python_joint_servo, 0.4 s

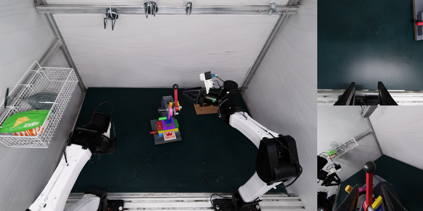R joints 10 95 69 24 -58 23, 422 -84 322, 37 93 -2, 84 -34 -42, 36. L joints -12 60 60 -70 -4 -12, 215 272 180, 34 0 -94, 1 -100 0, 40. Camera -121 56 877, 64 -1 -77, -1 -100 1
right.servo_j([0.174, 1.663, 1.204, 0.424, -1.018, 0.399])
right.gripper.move(0.036)
left.servo_j([-0.214, 1.046, 1.047, -1.223, -0.071, -0.208])
left.gripper.move(0.040)

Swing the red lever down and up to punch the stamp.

right.servo_j([0.205, 1.710, 1.268, 0.434, -1.021, 0.389])
right.gripper.move(0.035)
